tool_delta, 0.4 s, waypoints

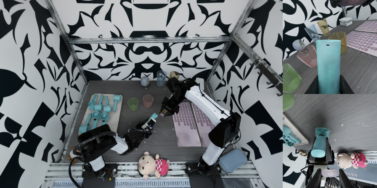R 132 673 386, -44 88 -16, 82 33 -46, 27. L 59 767 385, 53 17 83, 76 35 -55, 31. Camera 887, 0 78 62, 100 0 0

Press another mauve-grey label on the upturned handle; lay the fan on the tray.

R506477511506502513493 L499500500499500500488
